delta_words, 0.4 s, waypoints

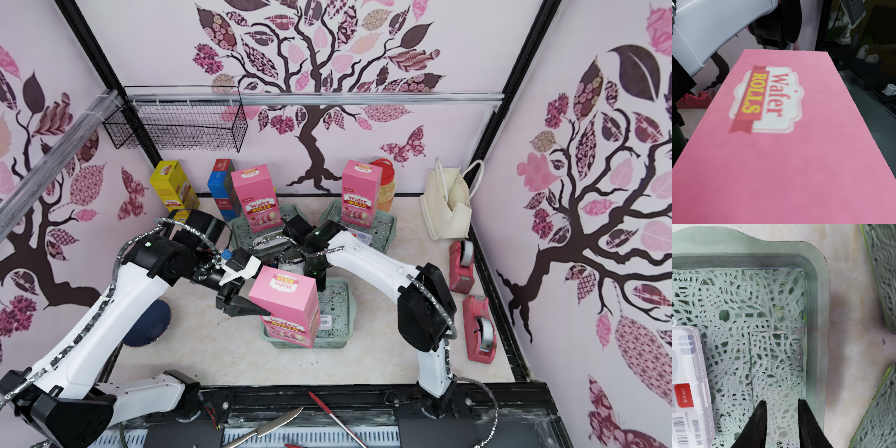R -77 741 396, -24 97 6, 0 -6 100, 22. L -129 547 266, 91 33 -24, -25 -1 -97, 61. Camera 891, 0 77 64, 100 0 0

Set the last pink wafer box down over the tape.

R left 4 down 32 near 7 tipnear 2 tipright 1 close 22 L close 40
